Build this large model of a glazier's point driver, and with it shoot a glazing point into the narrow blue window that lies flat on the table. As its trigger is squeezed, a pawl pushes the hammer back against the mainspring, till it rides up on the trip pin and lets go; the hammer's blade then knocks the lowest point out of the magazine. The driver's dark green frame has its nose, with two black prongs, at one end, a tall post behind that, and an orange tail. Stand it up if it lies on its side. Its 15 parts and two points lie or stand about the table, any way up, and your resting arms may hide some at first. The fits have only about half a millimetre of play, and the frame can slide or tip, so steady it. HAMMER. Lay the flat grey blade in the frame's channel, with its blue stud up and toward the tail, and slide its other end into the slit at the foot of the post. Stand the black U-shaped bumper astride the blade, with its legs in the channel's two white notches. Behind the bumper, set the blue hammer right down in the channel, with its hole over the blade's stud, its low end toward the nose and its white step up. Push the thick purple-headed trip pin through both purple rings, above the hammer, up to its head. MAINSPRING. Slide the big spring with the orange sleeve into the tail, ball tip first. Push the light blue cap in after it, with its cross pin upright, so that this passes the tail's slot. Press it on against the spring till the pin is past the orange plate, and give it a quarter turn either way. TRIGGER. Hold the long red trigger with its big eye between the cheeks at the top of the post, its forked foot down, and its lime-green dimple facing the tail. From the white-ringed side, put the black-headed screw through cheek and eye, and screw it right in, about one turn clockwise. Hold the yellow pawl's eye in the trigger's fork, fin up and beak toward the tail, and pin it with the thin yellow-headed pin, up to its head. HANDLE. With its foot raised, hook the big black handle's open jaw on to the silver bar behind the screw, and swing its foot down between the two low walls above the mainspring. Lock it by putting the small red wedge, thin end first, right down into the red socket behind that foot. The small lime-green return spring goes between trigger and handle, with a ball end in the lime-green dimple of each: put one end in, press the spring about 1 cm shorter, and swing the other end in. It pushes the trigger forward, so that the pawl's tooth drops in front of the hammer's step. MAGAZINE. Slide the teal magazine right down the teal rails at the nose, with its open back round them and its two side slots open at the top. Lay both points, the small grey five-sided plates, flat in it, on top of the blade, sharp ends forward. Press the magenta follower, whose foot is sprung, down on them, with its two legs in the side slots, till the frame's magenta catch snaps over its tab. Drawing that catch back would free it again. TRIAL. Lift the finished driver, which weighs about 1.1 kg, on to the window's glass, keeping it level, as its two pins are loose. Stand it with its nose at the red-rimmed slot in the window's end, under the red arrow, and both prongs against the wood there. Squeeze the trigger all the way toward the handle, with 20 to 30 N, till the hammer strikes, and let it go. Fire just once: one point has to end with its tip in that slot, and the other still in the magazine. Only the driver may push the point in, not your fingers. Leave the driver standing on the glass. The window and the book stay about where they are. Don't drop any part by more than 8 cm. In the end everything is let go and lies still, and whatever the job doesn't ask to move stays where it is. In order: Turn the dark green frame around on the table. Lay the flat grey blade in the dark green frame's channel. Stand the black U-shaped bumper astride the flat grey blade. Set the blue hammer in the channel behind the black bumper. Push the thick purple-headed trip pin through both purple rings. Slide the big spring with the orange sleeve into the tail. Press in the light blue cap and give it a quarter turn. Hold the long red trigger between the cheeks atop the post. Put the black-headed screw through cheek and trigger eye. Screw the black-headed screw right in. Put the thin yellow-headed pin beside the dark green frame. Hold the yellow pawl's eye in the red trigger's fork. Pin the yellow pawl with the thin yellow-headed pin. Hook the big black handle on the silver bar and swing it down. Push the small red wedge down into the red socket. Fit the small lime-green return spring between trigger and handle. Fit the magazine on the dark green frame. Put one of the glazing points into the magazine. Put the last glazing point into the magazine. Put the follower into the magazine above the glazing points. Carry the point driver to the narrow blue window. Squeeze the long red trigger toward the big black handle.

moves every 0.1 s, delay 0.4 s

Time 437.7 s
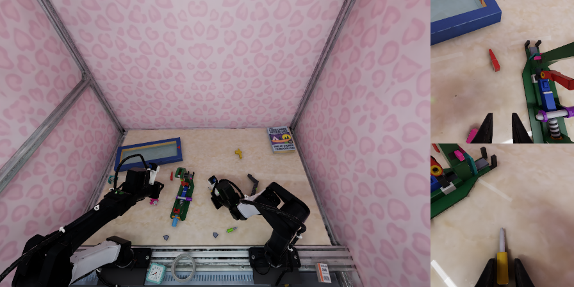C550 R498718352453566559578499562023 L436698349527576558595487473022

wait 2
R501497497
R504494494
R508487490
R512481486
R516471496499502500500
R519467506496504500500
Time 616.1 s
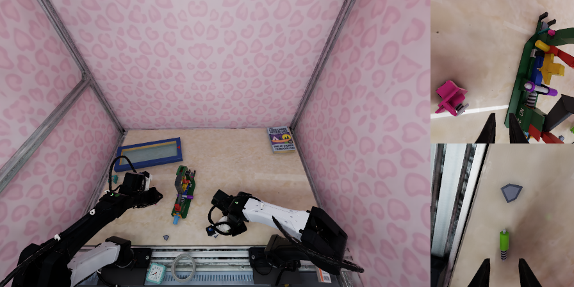C550 R518709306490600498461498592032 L437702337537584540589456511016

R498513500
R497513501500502499500
R497514501
R497510501
R498509501
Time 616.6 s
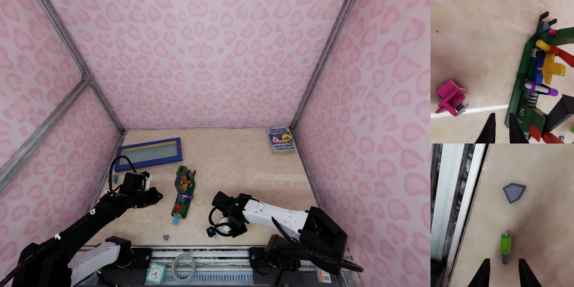C550 R518712305490599498461498592032 L437702337537584540589456511016

R498509501
R499511500
R499512500499503499500
R499510500
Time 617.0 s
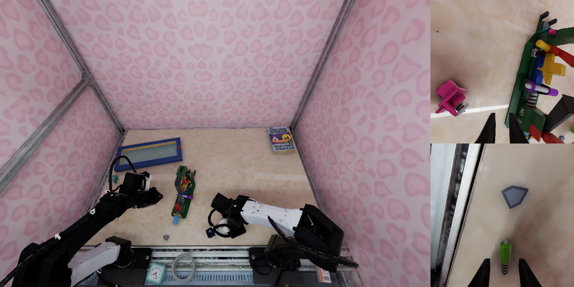C550 R517715305490599499461497592032 L437702337537584540589456511016

R499506501
R499504501
R500503500
R500503500
